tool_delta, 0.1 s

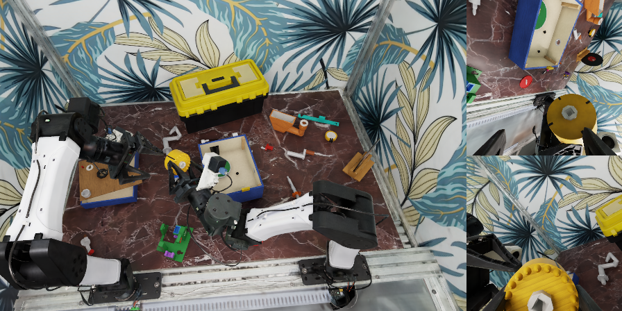R -144 599 365, -54 -14 83, 59 65 49, 60. L -218 595 368, 71 69 15, 56 -67 48, 75. Camera 882, -1 84 55, 100 1 0

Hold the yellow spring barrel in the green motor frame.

R500500500500500500459 L488518504477479473499
